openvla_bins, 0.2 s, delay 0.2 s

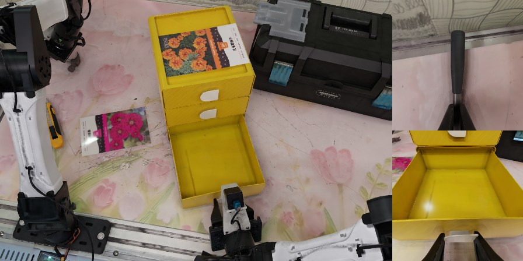R 63 156 713, -18 -58 80, 98 -17 10, 38. L -394 -214 934, -53 26 81, 30 -83 47, 10. Camera 744, 1 -48 -88

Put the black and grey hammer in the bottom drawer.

128 128 128 128 128 128 74 139 118 109 136 139 152 0
